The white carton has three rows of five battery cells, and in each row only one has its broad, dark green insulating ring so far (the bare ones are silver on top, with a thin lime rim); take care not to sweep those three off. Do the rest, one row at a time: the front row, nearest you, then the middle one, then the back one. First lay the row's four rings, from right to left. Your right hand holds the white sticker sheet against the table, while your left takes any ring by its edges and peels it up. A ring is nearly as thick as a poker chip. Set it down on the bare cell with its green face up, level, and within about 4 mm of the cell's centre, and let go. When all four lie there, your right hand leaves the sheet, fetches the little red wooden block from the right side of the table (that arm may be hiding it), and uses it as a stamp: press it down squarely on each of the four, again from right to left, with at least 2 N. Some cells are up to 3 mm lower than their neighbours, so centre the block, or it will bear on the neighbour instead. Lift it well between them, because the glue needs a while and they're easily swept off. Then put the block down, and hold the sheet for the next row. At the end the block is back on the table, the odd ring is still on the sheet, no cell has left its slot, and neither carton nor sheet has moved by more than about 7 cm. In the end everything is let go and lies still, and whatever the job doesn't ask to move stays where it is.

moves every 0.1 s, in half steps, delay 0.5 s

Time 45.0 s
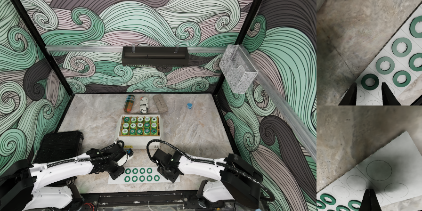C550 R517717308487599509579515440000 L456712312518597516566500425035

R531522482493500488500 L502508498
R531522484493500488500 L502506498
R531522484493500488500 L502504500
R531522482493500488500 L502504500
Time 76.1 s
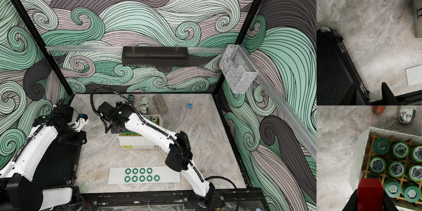C550 R460672354488590541597503523029 L409680337505598520597500476034

R502506500
R502506500
R500506502
R500504502
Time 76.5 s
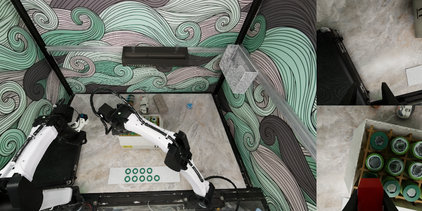C550 R461674353490591539597500523029 L409680337505598520597500476034

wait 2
R500494502
R500494502
R500494502
R500494502
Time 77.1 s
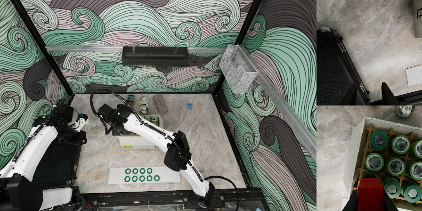C550 R462676353492592539597499522029 L409680337505598520597500476034

R500494502
R500494502
R500494502
R500494502
R500494502
R500494500
R500494502
R500496502
R500496500
R500500502500500500490
R500506502
R498510502498500498490
R498516502
R498520502498500496490
R498528502496500494490
R500534500494500492490
R502536498494498492490
R504534496492498492490
R506536492492498492490
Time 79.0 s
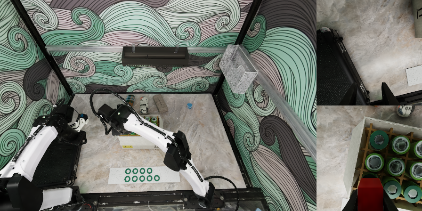C550 R461675353492592539597500522029 L409680337505598520597500476034

R507542490491498489490
R509546490489498487490
R511550489487498487490
R511556487487498485490
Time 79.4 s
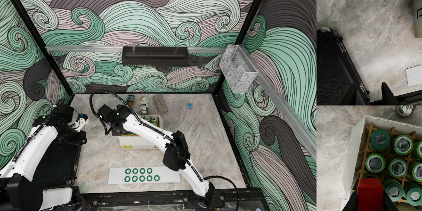C550 R461677353493592538597499522029 L409680337505598520597500476034

R513560485485498483490
R513564483483498483490
R515568481483498481490
R515572481481498481490
R500500500500500500490
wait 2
R502504498
R509528490492500492490
R515550481485498485490
R515550481485498485490
R515548483485498485490
R509496490496500500490
R506444496507500512490
R508434494507500514490
R510426495509500515490
R508442494507500512490
R506464496504500508490
R504480496
R502486498
R502486498
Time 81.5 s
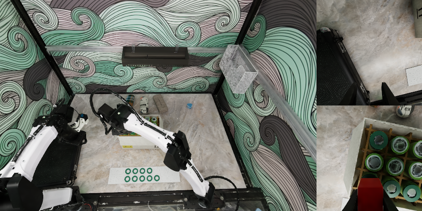C550 R462673353491591540597500522029 L409680337505598520597500476034

R502486498
R502486498
R502488498
R502490498
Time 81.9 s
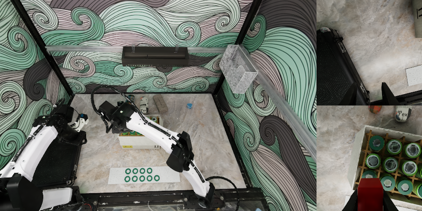C550 R462669353488590541597503522029 L409680337505598520597500476034

R500494498
hold
R498508498
R498510498
R498510498
R498508498
R498506500
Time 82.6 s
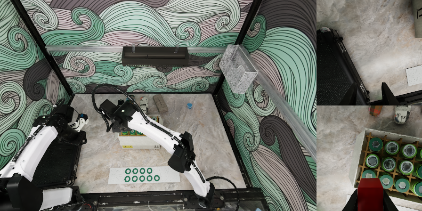C550 R463666353486590542597505522029 L409680337505598520597500476034

R498506500
R498504500
R498504500
hold
hold
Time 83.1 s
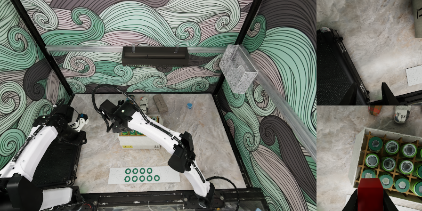C550 R463667353486590542597504522029 L409680337505598520597500476034

hold
R502490502502500502490
R508478502504502504490
R540468504
R572460506504500502490
R620456510506496502490
R643452518510488503490
R651460522514480505490
R641466530518474507490
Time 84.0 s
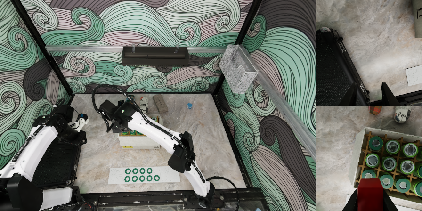C550 R463667352486590542597504522029 L409680337505598520597500476034

R628488539524470505490
R622504545526470505490
R618536542524472501490
R618556540524474499490
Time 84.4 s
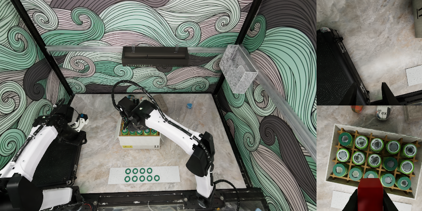C550 R485664353489590541598503520029 L409680337505598520597500476034

R616574536522474495490
R614580538524476495490
R618582540522484495490
R624584543522490493490
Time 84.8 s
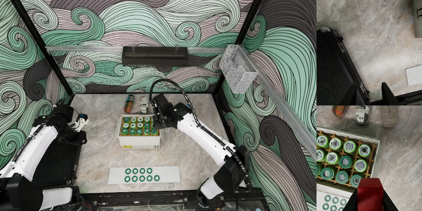C550 R512665358485587547597503525029 L409680337505598520597500476034

R612584532516498495490
R599588521510502497490
R556586505500500498490
R525586489490496499490
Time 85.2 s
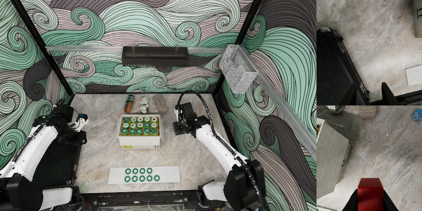C550 R537681360487586549596499527029 L409680337505598520597500476034

R500562492490492501490
R494542502492492502490
R493528510494492502490
R493526510494494502490
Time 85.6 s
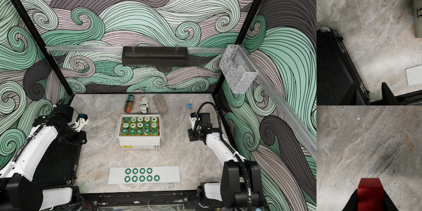C550 R559699361494586550598496520029 L409680337505598520597500476034

R494522508494494502490
R495518510496494502490
R495510512498496502490
R495508514498496502490
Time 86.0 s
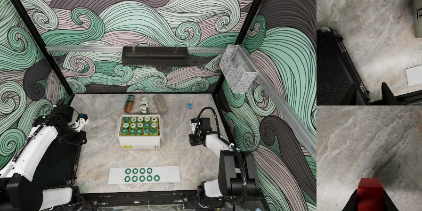C550 R561709358494590543598497521029 L409680337505598520597500476034

R495502514
R495498514
R495496514
R495496514
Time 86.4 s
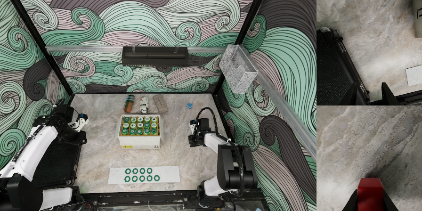C550 R561714358494592539598498521029 L409680337505598520597500476034

R495496514
R495496514
R495496512
R496496508
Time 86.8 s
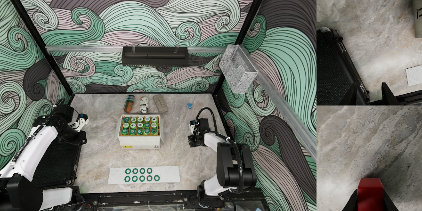C550 R561715357494592538598498521029 L409680337505598520597500476034

R498498504
hold
hold
hold
hold
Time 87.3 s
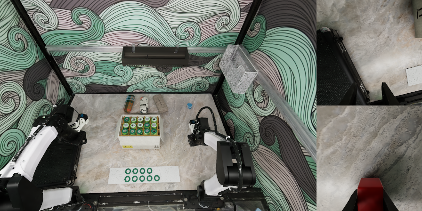C550 R561714359493592538598499522029 L409680337505598520597500476034

R500498500500500500527 L512500493500502500506
R500500500500500500527 L527500485500506498506
R500490500504500500518 L560502463502512496500
R500480498508500500500 L589504445504520496500
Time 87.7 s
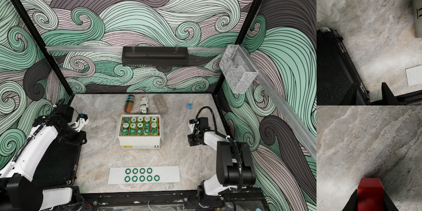C550 R560714359492592538597499523029 L409680337505598520597500476034

R500462500516500501500 L617514438512518493500
R500446498522500499500 L627524443517514491500
R493432474501520512500 L635542453521508485500
R485428447475538525500 L638548469525502481500
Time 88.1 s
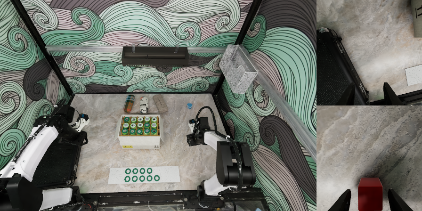C550 R560714359492592539597499523054 L411680337506598520596500474039

R443438407454564544500 L646554474527504477500
R405448373445582555500 L656552474527508473500
R370478341439590563500 L644556466521516475500
R365494334436598565500 L631562455515520481500
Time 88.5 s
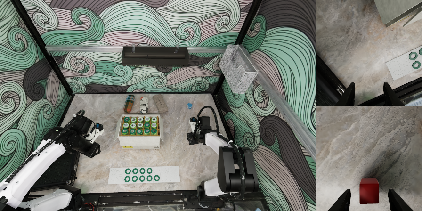C550 R560707361492588546597497522054 L431684324513597521590498457039

R382506357447594551500 L594566457509518490500
R397514374458586540500 L568564460504516496500
R374508383478540531500 L533552478504506500500
R346498386496496528500 L511544489502500504500
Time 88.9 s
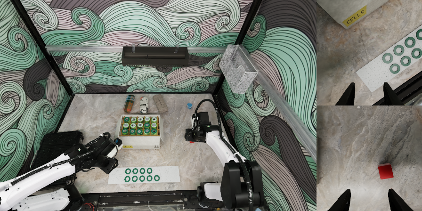C550 R550695352484591538598518498054 L453695313522594525582496443039

R390534418499488514500 L502524500
R448574457496498500500 L504510504
R511594489491514485500 L504502506506498496500
R531586488491512481500 L504502504506498498500
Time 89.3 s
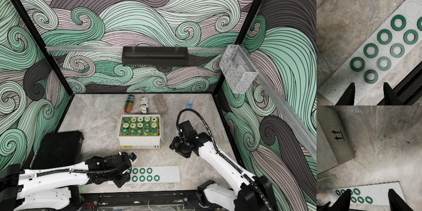C550 R526693331469592525585539464054 L466707303526594521572495431039

R524546493499510490500 L502502504
R516524499502506494500
R512514501504506494500
R514512501502504494500
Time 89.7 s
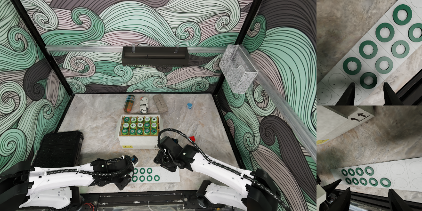C550 R508699316461590517585543471054 L466711302524595520573496431039

R516514499502504492500
R518514499502504492500
R516512497500504494500
R512510497
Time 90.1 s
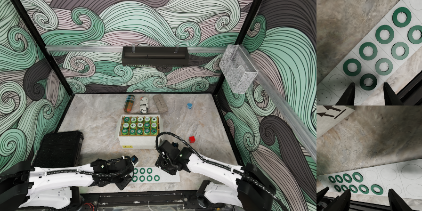C550 R510705315464592515586539467054 L467711302525594522573497432039

R506502498
hold
hold
hold
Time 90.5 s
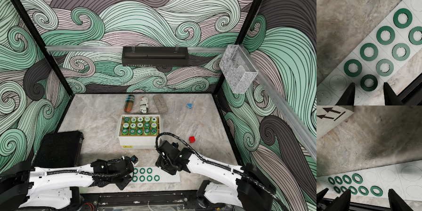C550 R510706315466593517586538467054 L467711303525594523573497432039

R502500498500500498460
R504504496498500498460
R510508493496500496464
R515514491494500494484
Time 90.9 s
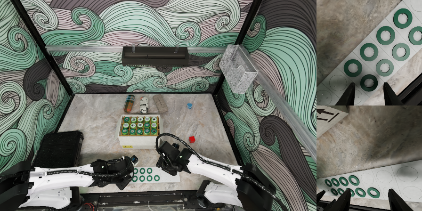C550 R512707315467593517586537466054 L467711303525594523573497432039

R523524485491500489500
R527532481489500485500
R531538478487500481500
R533542476485500479500
